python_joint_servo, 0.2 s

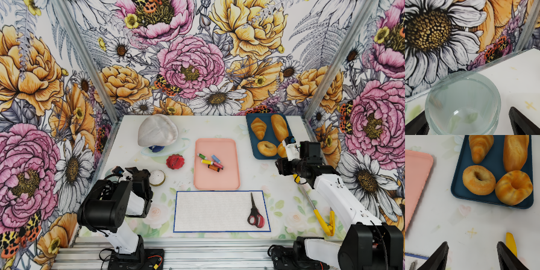R joints -2 72 47 -25 -8 -9, 339 -295 140, 66 11 -75, 17 -99 0, 59. L joints -3 96 14 60 -56 -20, 303 427 81, 56 80 -22, 82 -57 3, 92. Camera -131 53 886, 65 0 -76, 0 -100 -1
right.servo_j([-0.040, 1.252, 0.826, -0.433, -0.137, -0.153])
right.gripper.move(0.059)
left.servo_j([-0.055, 1.676, 0.244, 1.039, -0.977, -0.353])
left.gripper.move(0.092)

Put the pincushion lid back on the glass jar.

right.gripper.move(0.060)
left.servo_j([-0.144, 1.403, 0.266, 0.578, -1.043, -0.480])
left.gripper.move(0.093)
